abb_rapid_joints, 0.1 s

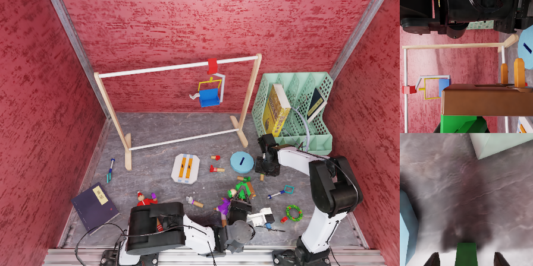R joints 14 106 63 -33 6 27, 366 -240 23, 25 -6 -97, -26 -97 0, 47. L joints -84 110 48 60 -70 90, 195 -91 182, 96 -27 -1, 0 4 -100, 24. Camera -119 73 890, 63 -1 -77, 0 -100 2
T_ROB_R: MoveAbsJ [13.8,106.5,63.0,-32.8,5.6,27.5], vmax, fine, tool0;
T_ROB_R: g_MoveTo 46.8;
T_ROB_L: MoveAbsJ [-83.8,110.4,48.3,60.0,-69.7,90.5], vmax, fine, tool0;
T_ROB_L: g_MoveTo 24.0;

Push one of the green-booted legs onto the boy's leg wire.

T_ROB_R: MoveAbsJ [13.8,106.5,62.9,-32.8,5.6,27.5], vmax, fine, tool0;
T_ROB_R: g_MoveTo 4.4;
T_ROB_L: g_MoveTo 0.0;
